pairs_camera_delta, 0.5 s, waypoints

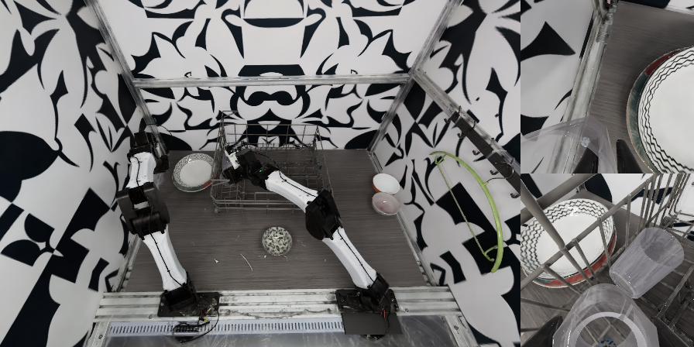R -130 -13 979, -60 -7 79, 73 -46 51, 68. L -447 -23 981, -21 17 96, 96 -16 24, 13. Camera 888, 0 -63 -78

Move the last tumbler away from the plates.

R: position x=+5 y=+5 z=-4 rotation rx=-0.6 ry=-3.5 rz=+2.4 grip=-40 | L: position x=+20 y=+40 z=-25 rotation rx=-1.6 ry=+0.2 rz=+1.5 grip=-13
